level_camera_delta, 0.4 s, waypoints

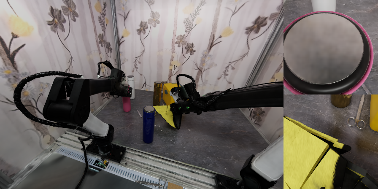R 188 391 527, -25 66 71, 94 -1 34, 9. L -126 357 675, 14 61 78, 98 0 -18, 97. Camera 536, 0 48 88, 100 0 0

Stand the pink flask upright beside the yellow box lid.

R500500500500500500491 L506520538513500498499
